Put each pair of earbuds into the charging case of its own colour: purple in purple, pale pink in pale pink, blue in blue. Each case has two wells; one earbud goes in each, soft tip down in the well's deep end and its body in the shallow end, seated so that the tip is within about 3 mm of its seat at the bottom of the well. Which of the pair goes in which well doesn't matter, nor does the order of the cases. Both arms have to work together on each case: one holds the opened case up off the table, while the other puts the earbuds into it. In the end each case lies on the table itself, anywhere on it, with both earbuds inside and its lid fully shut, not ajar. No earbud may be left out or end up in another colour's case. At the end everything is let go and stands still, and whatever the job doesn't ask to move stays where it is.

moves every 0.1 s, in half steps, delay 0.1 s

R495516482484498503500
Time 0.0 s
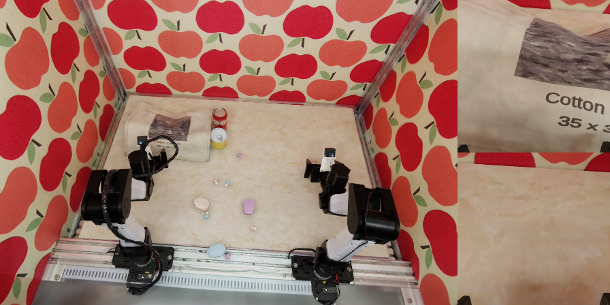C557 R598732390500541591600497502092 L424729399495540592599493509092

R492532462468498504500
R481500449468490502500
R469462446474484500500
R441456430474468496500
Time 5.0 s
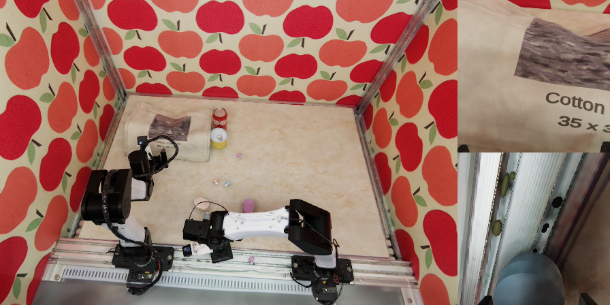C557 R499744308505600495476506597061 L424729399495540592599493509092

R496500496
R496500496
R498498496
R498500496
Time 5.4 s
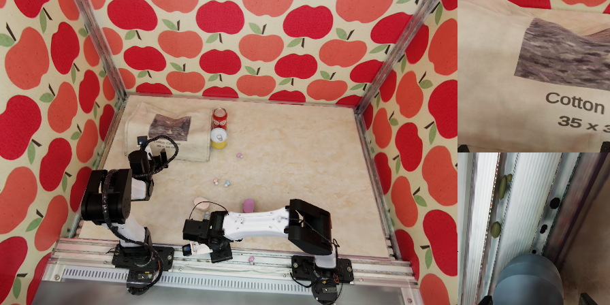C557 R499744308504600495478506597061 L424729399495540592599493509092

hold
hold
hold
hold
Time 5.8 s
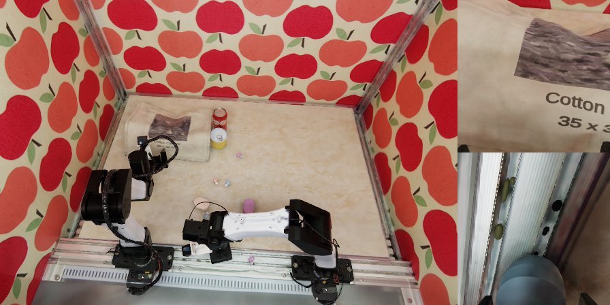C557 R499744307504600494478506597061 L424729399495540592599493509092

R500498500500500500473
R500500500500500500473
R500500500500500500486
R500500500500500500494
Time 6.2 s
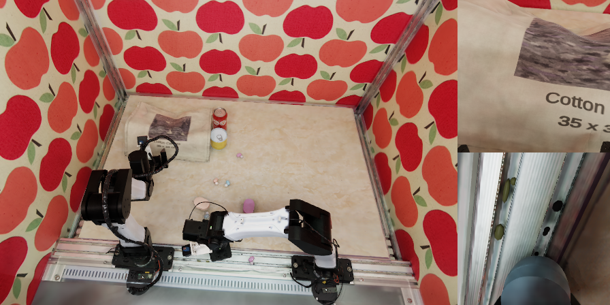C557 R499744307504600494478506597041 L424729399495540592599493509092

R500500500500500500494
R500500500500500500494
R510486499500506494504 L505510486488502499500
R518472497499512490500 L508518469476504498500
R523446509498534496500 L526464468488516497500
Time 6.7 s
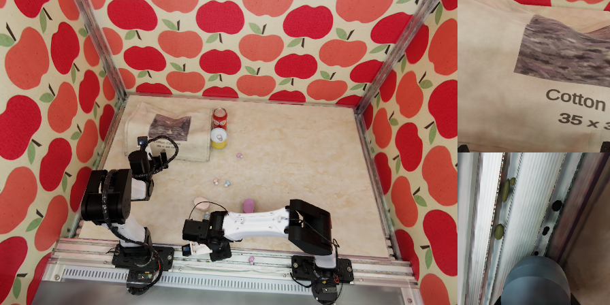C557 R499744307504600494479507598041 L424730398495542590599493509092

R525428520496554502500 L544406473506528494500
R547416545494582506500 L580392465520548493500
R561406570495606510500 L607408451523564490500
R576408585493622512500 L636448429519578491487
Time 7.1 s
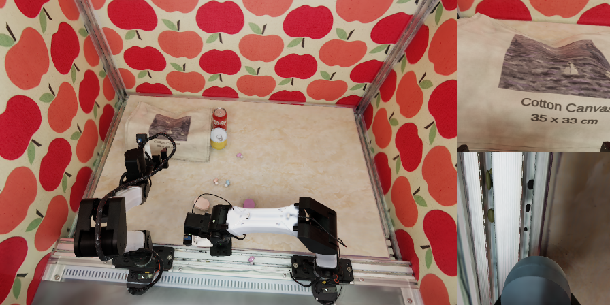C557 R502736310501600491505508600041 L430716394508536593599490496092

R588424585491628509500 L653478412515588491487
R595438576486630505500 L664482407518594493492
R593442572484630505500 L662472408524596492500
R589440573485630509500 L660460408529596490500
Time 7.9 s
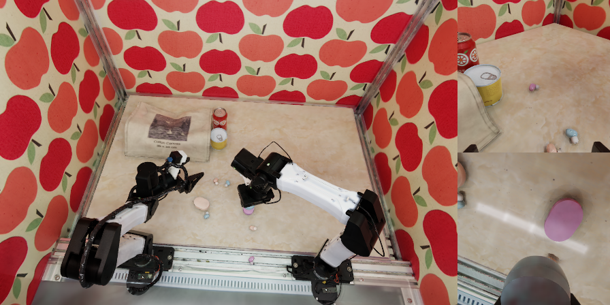C557 R524715335478597496595522523041 L477709370581517557559488420079

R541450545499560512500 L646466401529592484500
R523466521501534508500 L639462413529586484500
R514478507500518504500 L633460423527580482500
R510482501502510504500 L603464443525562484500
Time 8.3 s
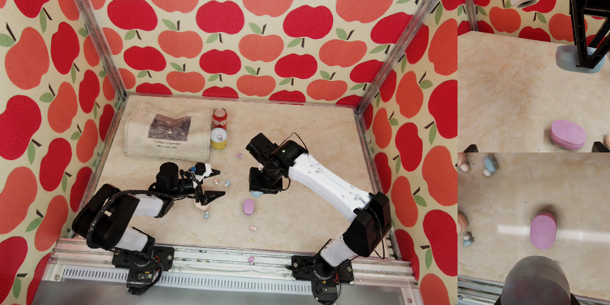C557 R529710341473596501596527493041 L501710356598511515516490402079

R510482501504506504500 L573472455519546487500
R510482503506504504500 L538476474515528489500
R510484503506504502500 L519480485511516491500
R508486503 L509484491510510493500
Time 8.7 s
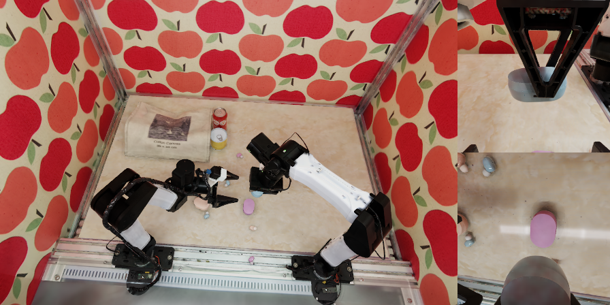C557 R529709341472596502596528491041 L513708350600506494494495400079

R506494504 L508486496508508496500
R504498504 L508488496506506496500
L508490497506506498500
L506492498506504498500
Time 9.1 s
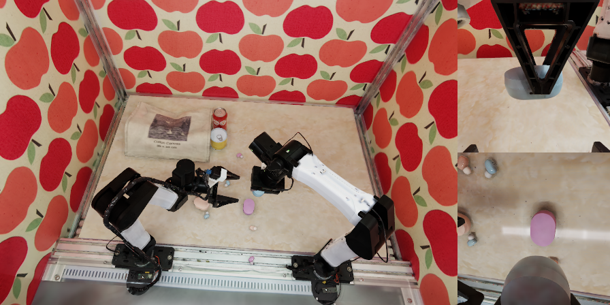C557 R530708341472596503595529490041 L513707349600504492492497400079

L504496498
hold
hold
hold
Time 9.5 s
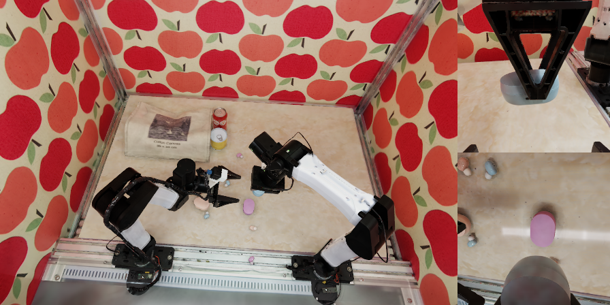C557 R530708341472596503595528490041 L514706349599504490490499400079

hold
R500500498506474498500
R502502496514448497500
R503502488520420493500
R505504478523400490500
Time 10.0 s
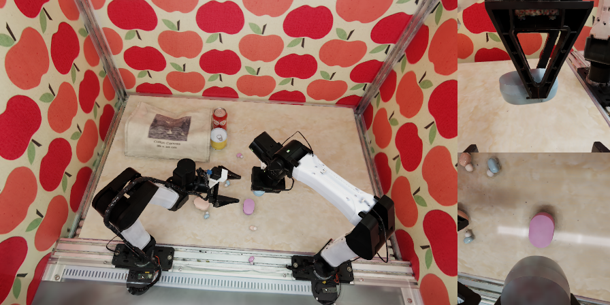C557 R530708342472596503596528502041 L514706349599504490490499400079

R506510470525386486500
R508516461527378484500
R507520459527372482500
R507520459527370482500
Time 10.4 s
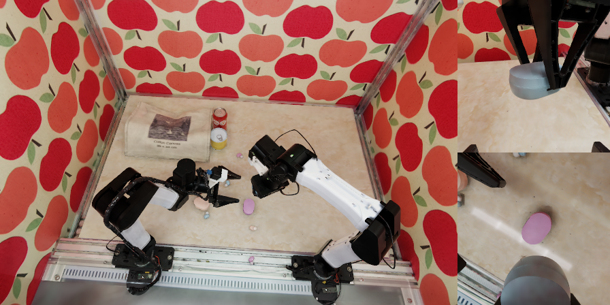C557 R533707340475597503584520551041 L514706349599504490490499400079

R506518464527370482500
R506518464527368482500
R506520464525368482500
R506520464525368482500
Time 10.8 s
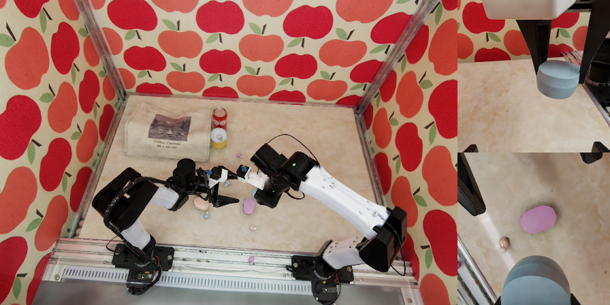C557 R534707338481598504540504592041 L514706349599504490490499400079

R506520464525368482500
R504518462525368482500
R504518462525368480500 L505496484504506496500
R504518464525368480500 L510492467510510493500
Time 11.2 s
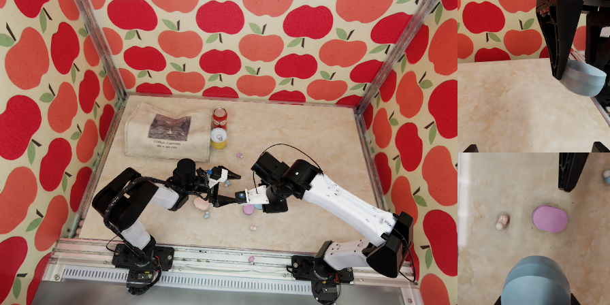C557 R534707335485599507480490598041 L514706349599504490490499401079

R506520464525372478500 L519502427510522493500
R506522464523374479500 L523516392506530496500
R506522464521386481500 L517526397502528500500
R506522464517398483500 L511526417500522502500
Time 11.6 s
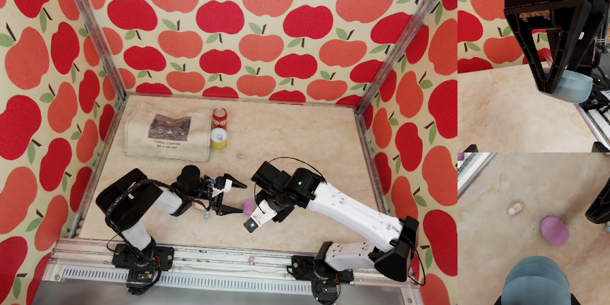C557 R533706331488599512428483567041 L519706337597502477477503403079

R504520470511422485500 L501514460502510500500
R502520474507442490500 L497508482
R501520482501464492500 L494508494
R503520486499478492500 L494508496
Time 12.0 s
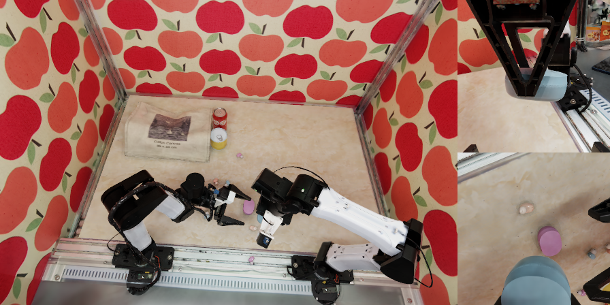C557 R531706328488598516408483537041 L520708330595502470470504405079

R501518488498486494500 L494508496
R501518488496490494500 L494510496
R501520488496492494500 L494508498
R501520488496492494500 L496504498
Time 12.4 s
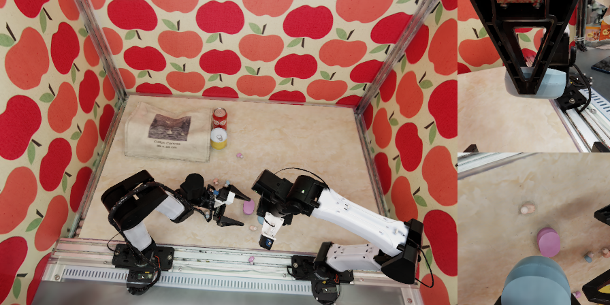C557 R531707327488598516407484532041 L520708329595502470470504405079

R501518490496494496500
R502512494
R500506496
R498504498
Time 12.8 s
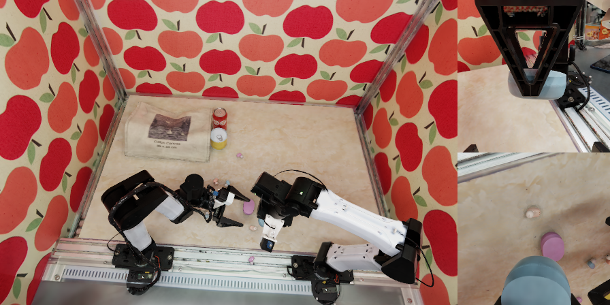C557 R532709326490598515405486529041 L520709329595502470470504405079

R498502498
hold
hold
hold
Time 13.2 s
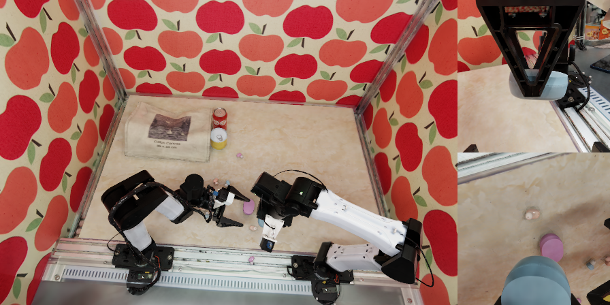C557 R531709326489598515405485529041 L520709329595502470470504405079

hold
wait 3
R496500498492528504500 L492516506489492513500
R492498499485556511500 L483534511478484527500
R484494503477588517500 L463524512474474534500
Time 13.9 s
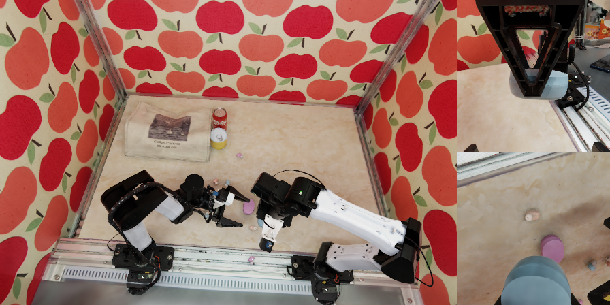C557 R531709326489599513407485533041 L519710329596504471471501404079

R478488505473608522500 L449510515476468536500
R471482512469622524500 L437490518482464531500
R467474516468630526500 L433486518484462531500
R463470520468634528500 L437480516488464525500
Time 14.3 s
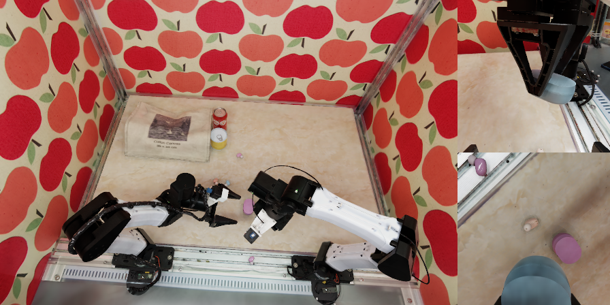C557 R531710325488599506433488574041 L512704331598511486486495401079

R463470518466636528500 L443476514491468521500
R463470518464638526500 L459480513493476514500
R461470520462638526500 L473478514495482510500
R459468521461638524500 L487488513495488508500
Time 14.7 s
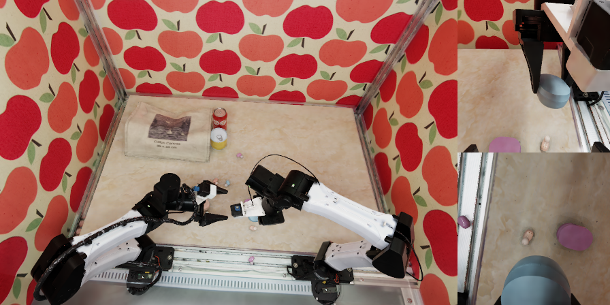C557 R530709326481598500491499600041 L503697332599515500501496400079

R459468521459638525500 L493494510496494506500
R459468521459638523500 L497494508
R461468522457638523500 L499490508
R461468524457634523500 L500486506
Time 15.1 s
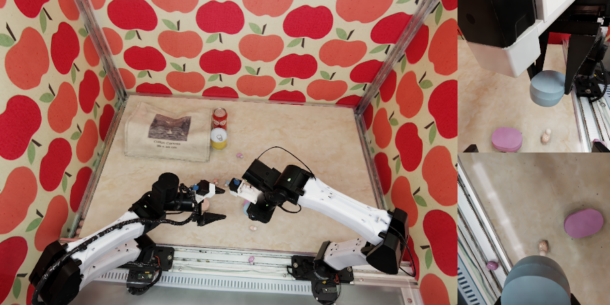C557 R526708325473596496551518584041 L501698332598519503504493400079

R461468524457632521500 L502482506
R461468524461620519500 L502484506
R462468526467606518500 L500490504
R470470526477580515500 L500496502
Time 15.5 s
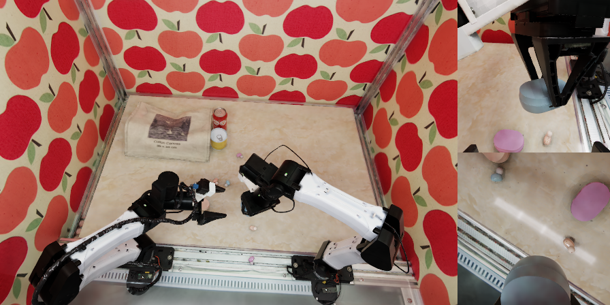C557 R522706324465594495587534536041 L501696333598518504505494400079

R475472524485560513500
R481476521493538510500
R483478519499524508500
R487480519503514508500
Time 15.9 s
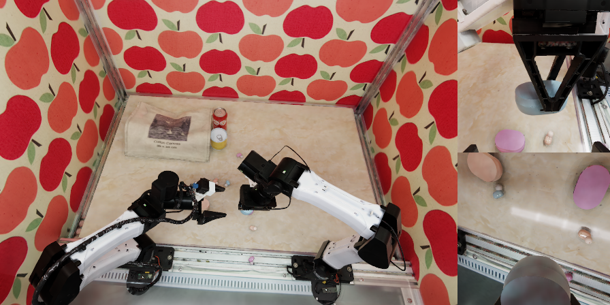C557 R519705324462592496592538508041 L501696333598518504505494400079

R487480519504510508500
R489478519504508508500
R489480519506506508500
R489482515506506506500
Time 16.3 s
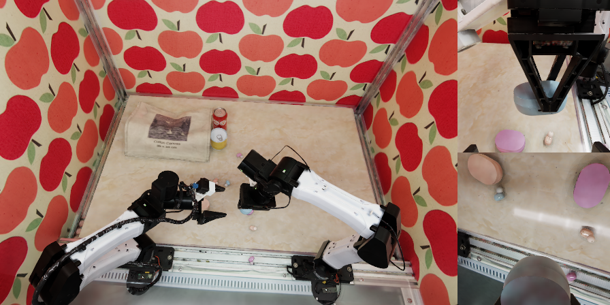C557 R518704325461592496592539504041 L501696333598518504505494400079

R493490508504502504500
R498496506
hold
hold
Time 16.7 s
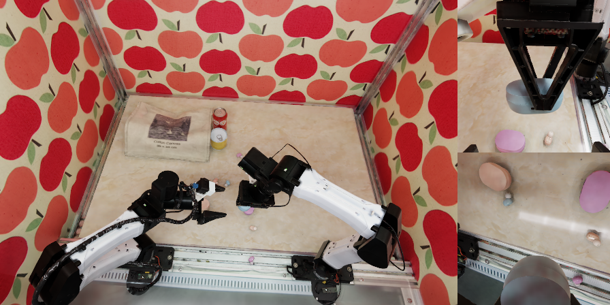C557 R517703326458591498591542503041 L501696333598518504505494400079

hold
L512504501500500496500
L522506503500498494500
L544512503499498486500
L560518502499498480500
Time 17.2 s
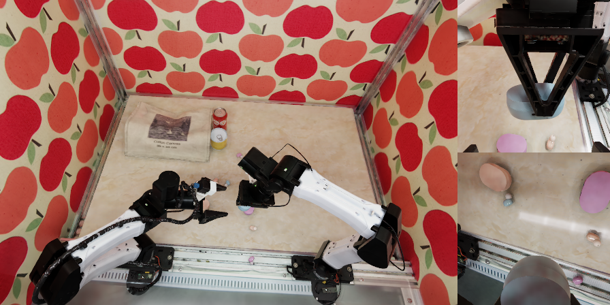C557 R517703327458591498591542503041 L503695334599516504505495400079

L564522504497496480500
L561506506499494478500
L545478507505492478500
L533470508507492480500
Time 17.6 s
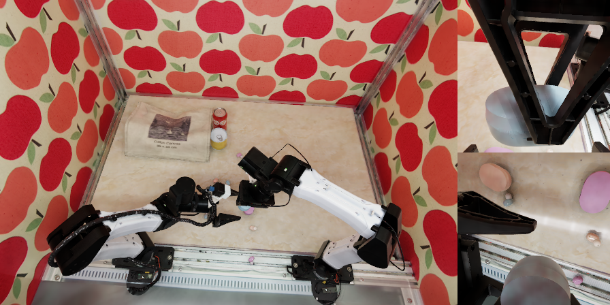C557 R517703327458591498591542503041 L514704333599515502503490401079

L516474507505494484500
L508482505503496490500
L502486504501498492500
L502490500
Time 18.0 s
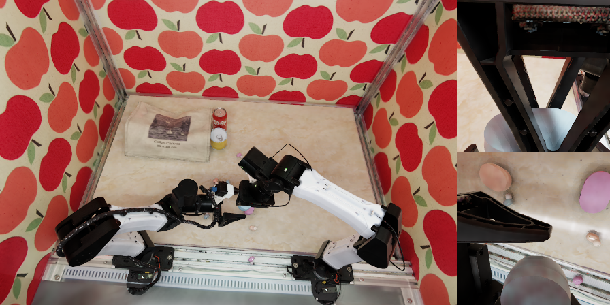C557 R517703327458591498591542503041 L517701334600509504504493400079

L502492500
L500494500
hold
hold
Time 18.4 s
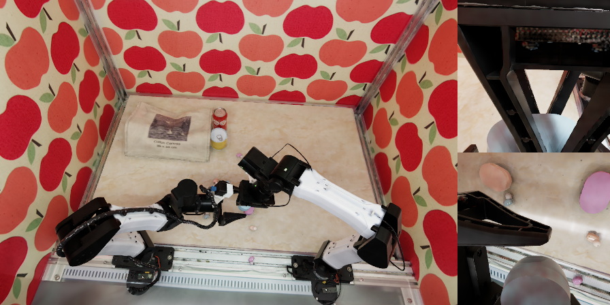C557 R517703327458591498591542503041 L517700334600507504505493400079

hold
L500504498
L500506498
L500506498
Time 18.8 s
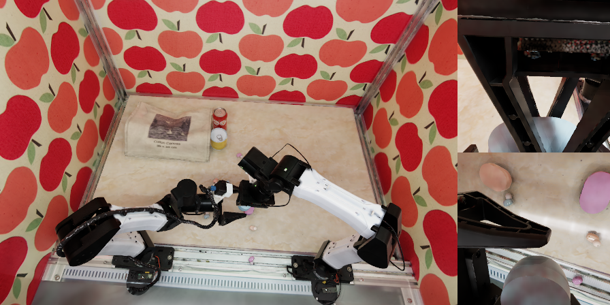C557 R517703327458591498591542503041 L517699334600506504505493400079

L500506498
L498504498
L498504498
L498504498
L498504498
L498504498
L498504498
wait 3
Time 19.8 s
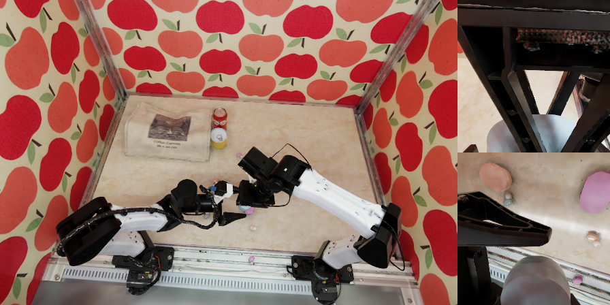C557 R517703327458591498591542503041 L517700334600506504505493400079

hold
hold
L500500500500500500465
L500500500500500500465
L500500500500500500481
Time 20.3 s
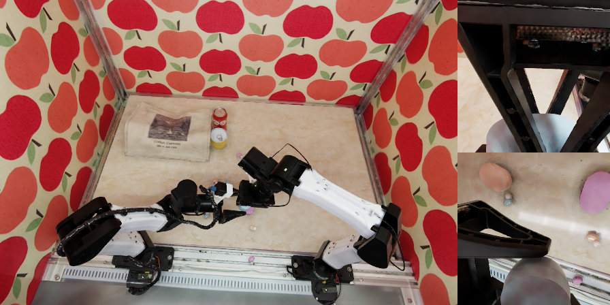C557 R517703327458591498591542503041 L517700334600506504505493400061

L500500500500500500487
L500500500500500500487
L500500500500500500487
R500500500500500500514
R500500500500500500514
